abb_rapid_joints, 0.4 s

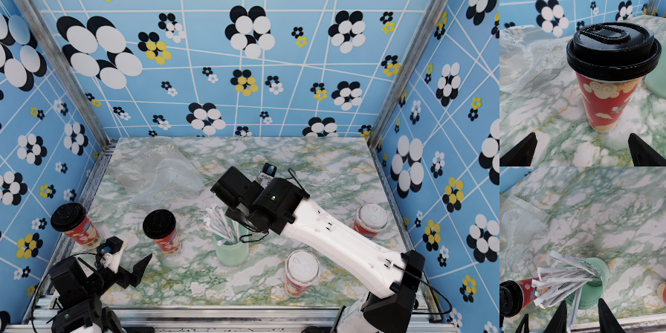R joints 57 89 98 -72 22 74, 247 -47 272, 53 14 -83, -29 -90 -34, 29. L joints 30 15 8 -26 52 32, 209 271 115, 84 -43 -34, -48 -87 -8, 90. Camera -119 -56 885, 64 0 -77, 0 -100 0
T_ROB_R: MoveAbsJ [56.7,88.8,98.0,-72.4,21.8,73.7], vmax, fine, tool0;
T_ROB_R: g_MoveTo 29.3;
T_ROB_L: MoveAbsJ [29.8,14.7,7.7,-25.6,52.3,31.9], vmax, fine, tool0;
T_ROB_L: g_MoveTo 89.9;

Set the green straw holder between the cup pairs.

T_ROB_R: MoveAbsJ [56.7,87.9,98.0,-71.3,21.6,73.3], vmax, fine, tool0;
T_ROB_R: g_MoveTo 29.8;
T_ROB_L: g_MoveTo 91.1;
